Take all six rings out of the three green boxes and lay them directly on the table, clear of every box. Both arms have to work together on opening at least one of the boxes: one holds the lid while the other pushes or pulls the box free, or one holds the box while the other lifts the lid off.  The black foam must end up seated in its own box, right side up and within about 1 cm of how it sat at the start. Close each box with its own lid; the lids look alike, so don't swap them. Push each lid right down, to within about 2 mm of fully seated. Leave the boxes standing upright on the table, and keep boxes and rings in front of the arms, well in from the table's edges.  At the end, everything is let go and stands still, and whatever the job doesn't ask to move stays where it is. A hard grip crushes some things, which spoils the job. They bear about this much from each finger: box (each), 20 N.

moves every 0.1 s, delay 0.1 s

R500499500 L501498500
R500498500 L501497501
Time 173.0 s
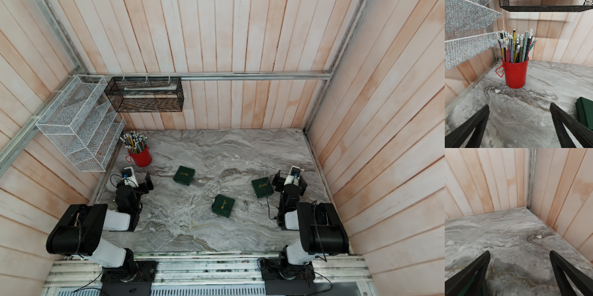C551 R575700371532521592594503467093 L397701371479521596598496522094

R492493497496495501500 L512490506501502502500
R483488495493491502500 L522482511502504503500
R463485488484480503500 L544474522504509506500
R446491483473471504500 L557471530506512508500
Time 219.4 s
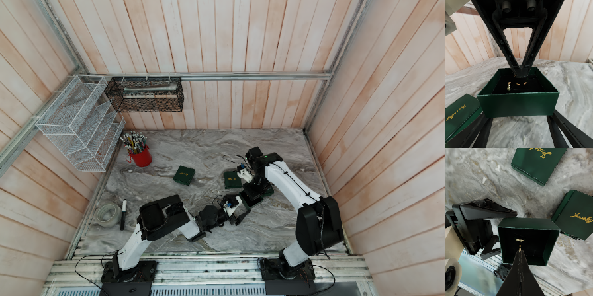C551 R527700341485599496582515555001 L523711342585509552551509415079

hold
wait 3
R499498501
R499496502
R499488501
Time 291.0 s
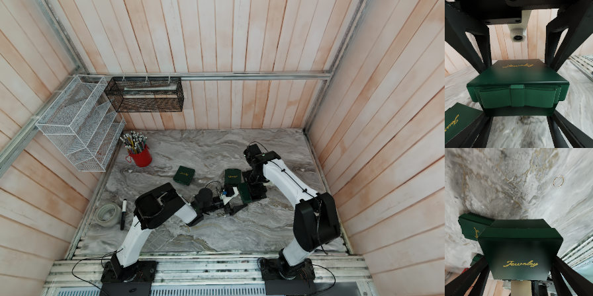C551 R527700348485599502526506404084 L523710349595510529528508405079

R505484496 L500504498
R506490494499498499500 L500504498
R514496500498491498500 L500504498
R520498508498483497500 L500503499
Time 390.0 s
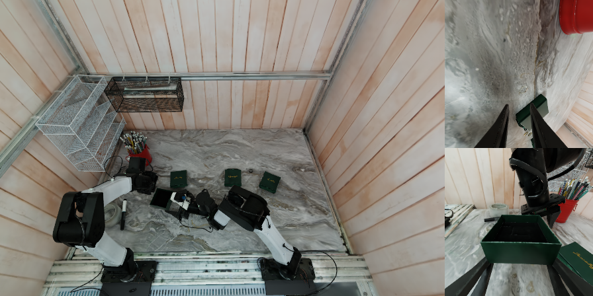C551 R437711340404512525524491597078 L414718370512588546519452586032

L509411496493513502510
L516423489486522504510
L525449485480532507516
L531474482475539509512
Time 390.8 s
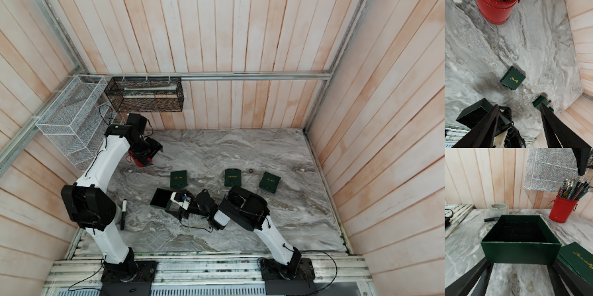C551 R437711340404512525524491597078 L425681379518595525563469571066

L530533488484546517518
L526550489486545519512
L520563489489539518512
L515567495493534515507
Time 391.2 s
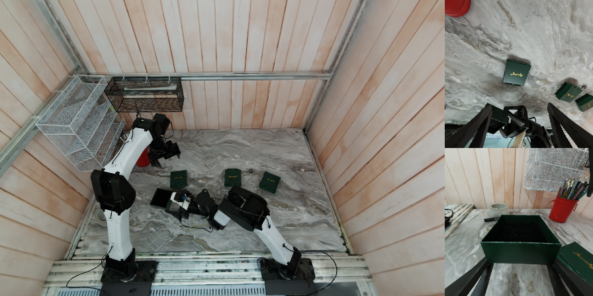C551 R437711340404512525524491597078 L437693379510599505591489540088

L507566498497523510505
L503563504500515506500
L501547506502509503500
L502534508504506502500
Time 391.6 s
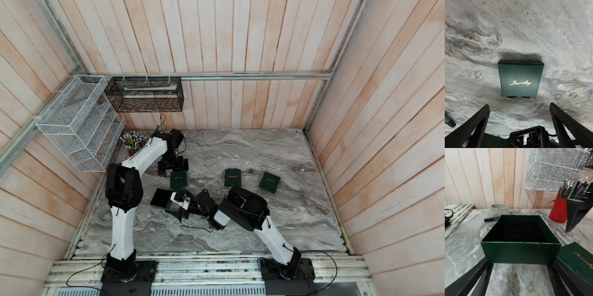C551 R437711340404512525524491597078 L439714376500600496598501519093

L502518507504504501500
L502508504503503501500
L502503502501503501500
L502501499
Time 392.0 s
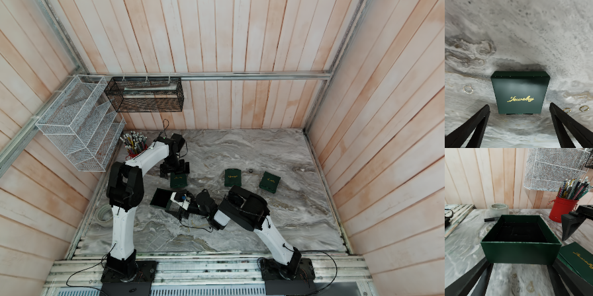C551 R437711340404512525524491597078 L439721378500600500598500517093

L501501497499503501500
L501501496499503501500
L501501496
L501501496
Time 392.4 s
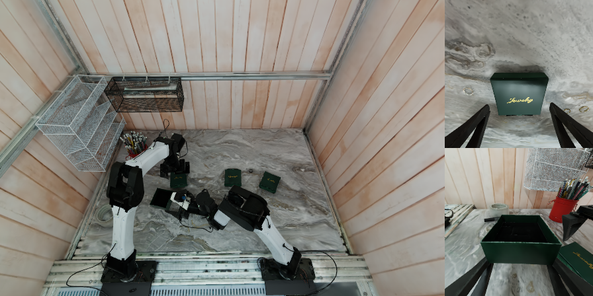C551 R437711340404512525524491597078 L439721379500600500599500516093

L501500497
L499500498
L499500498
L499500498
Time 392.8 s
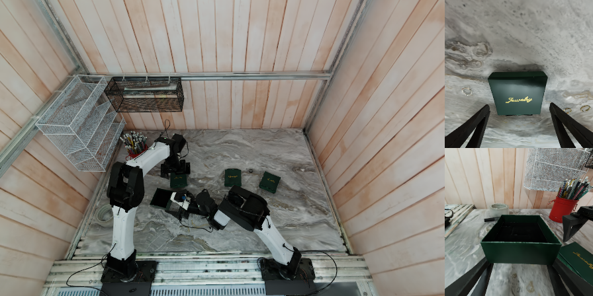C551 R437711340404512525524491597078 L440721378499600500599501514093

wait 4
L499500500
L499501500
L499507501
L499511501
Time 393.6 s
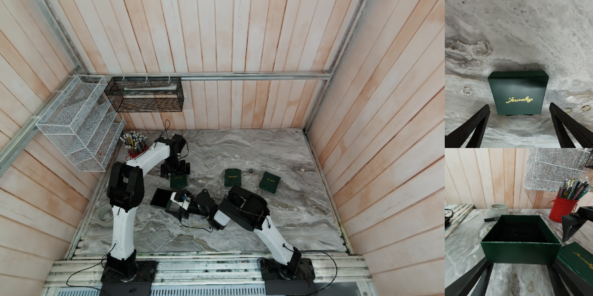C551 R437711340404512525524491597078 L440721378499600499599501514093

L499511502
L500512504
L501512506
L501514506
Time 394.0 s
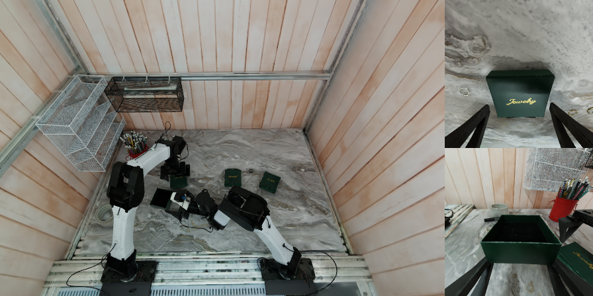C551 R437711340404512525524491597078 L439723376499600498599502514093

L501513506
L501513505
L500512505
L501510505
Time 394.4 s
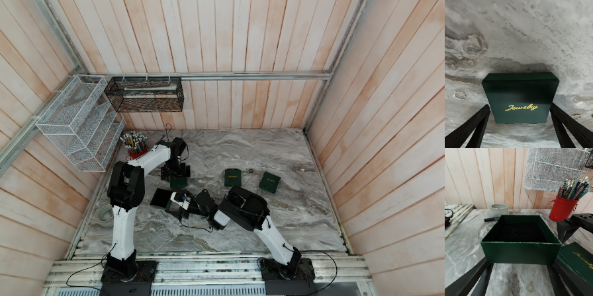C551 R437711340404512525524491597078 L439726376499600498599501514093

L501508506
L501507505
L500506505
L500506505
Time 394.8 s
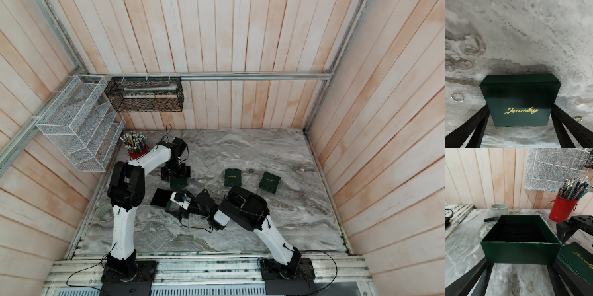C551 R437711340404512525524491597078 L439726377499600499599501514093

L500506504
L500505504
L500503503
hold
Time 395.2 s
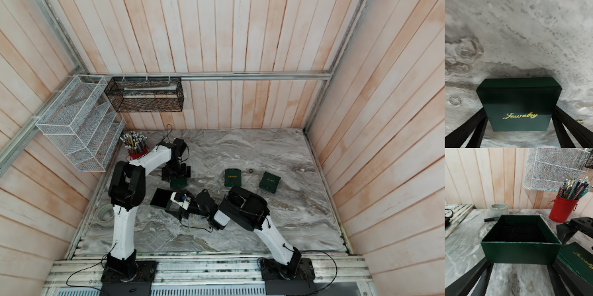C551 R437711340404512525524491597078 L439728377499600499599501514093

hold
hold
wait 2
L500499500500499500495
L500499500500499500495
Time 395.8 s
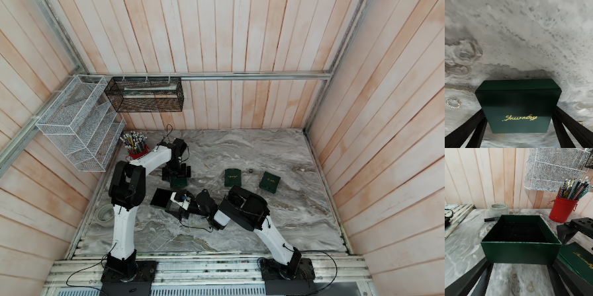C551 R437711340404512525524491597078 L440728378499600500599501514092

L500499500500499500494
L500499500500499500494
L500499500500499500494
hold
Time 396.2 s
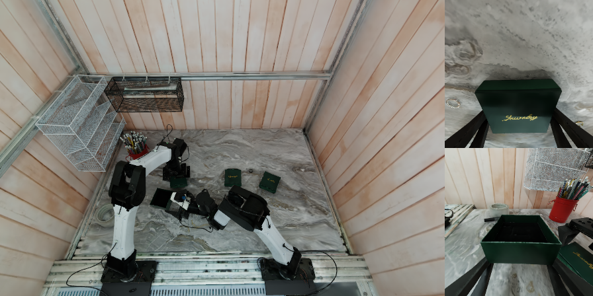C551 R437711340404512525524491597078 L440728378499600500599501514084

hold
hold
L500498501
L501496502
L501487502
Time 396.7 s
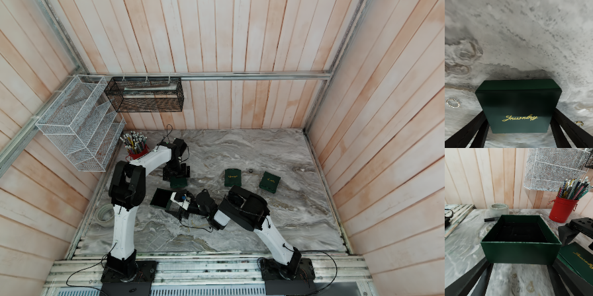C551 R437711340404512525524491597078 L440728378499600499599501515084

L501477502
L500460500
L499446498
L498432496
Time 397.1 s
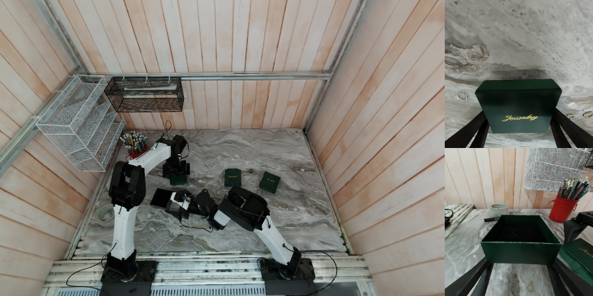C551 R437711340404512525524491597078 L440722379499600500599501516084

L497422492500499500500
L493428479498490500500
L489439465495481500500
L484459448491467499500
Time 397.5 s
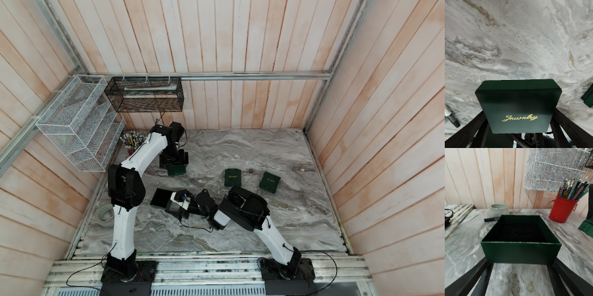C551 R437711340404512525524491597078 L440703380500600502598500520084

L483471442490457497500
L482481438490449495500
L482486441490445494500
L484488446493443492500
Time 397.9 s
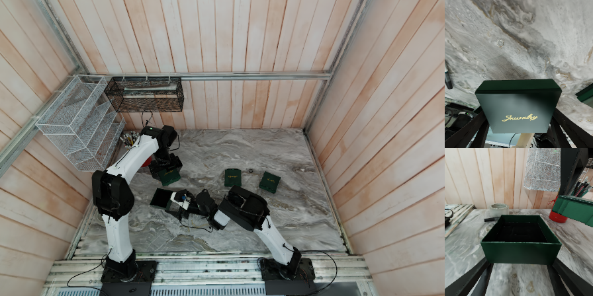C551 R437711340404512525524491597078 L435697362501600491583505556084

L488489451495443491500
L493490462498452491500
L497490473500460492500
L502495487501474494500
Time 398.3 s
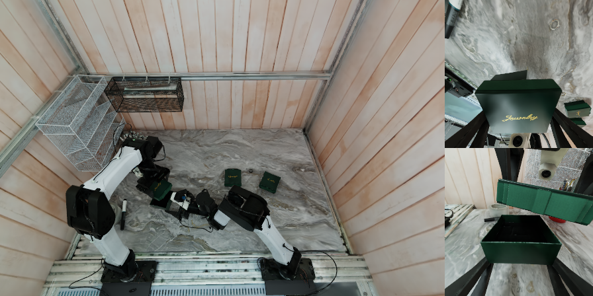C551 R437711340404512525524491597078 L429695346510599487544508589084

L504499494501484495500
L504500498501492496500
L503500498502496496500
L502497498502498497500
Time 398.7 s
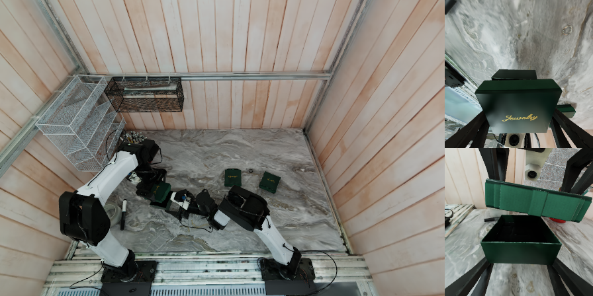C551 R437711340404512525524491597078 L429696343514598488529507595084

L501496497502498497500
L501494497502499497500
L501494497502499497500
L501494496502499497500
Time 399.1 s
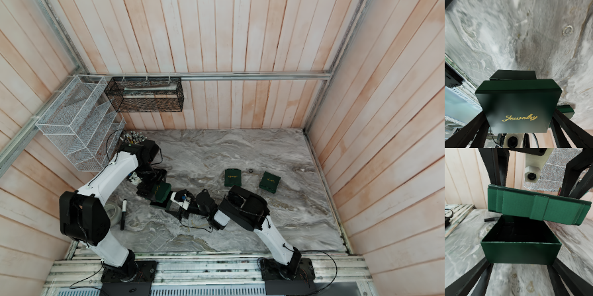C551 R437711340404512525524491597078 L429697344515598489528507596084

L501494497
L501496498
hold
hold
